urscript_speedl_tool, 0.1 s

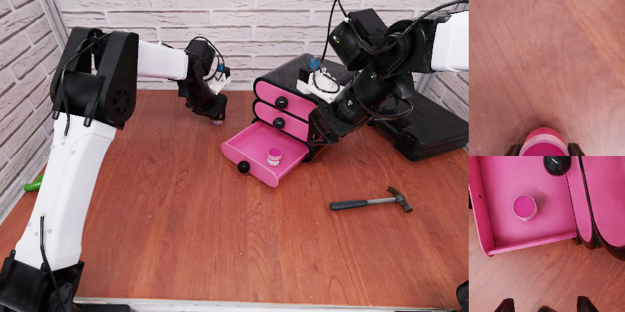R 171 350 439, -25 90 36, 82 -1 58, 44. L -57 473 688, 27 85 45, 85 0 -52, 32. Camera 502, -1 68 73, 100 1 0

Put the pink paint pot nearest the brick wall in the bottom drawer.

speedl(in_tool([0.000, 0.000, 0.000, 0.00, 0.00, 0.00]), a=5) # right
rq_move(129) # right
speedl(in_tool([0.018, -0.004, -0.014, 0.04, 0.08, 0.02]), a=5) # left
rq_move(188) # left
